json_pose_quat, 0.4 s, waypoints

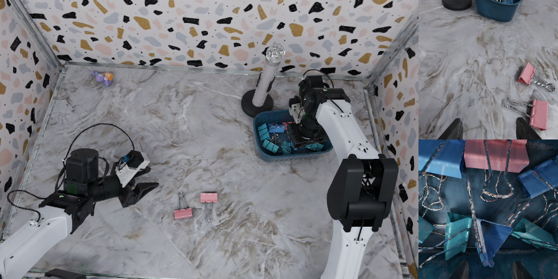R 449 -287 59, 4 -9 -99, 26 -96 10, 38. L 286 149 116, 43 -75 -50, -83 -55 11, 50. Camera 24 -8 873, 46 1 -89, 6 -100 2
{"right": {"position": [0.449, -0.287, 0.059], "rotation": [0.049, 0.990, 0.133, 0.014], "gripper": 0.038}, "left": {"position": [0.286, 0.149, 0.116], "rotation": [0.276, 0.776, -0.384, 0.416], "gripper": 0.050}}

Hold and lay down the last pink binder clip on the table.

{"right": {"position": [0.504, -0.277, 0.081], "rotation": [0.007, 0.984, 0.080, 0.160], "gripper": 0.035}, "left": {"position": [0.286, 0.149, 0.115], "rotation": [0.276, 0.777, -0.384, 0.416]}}
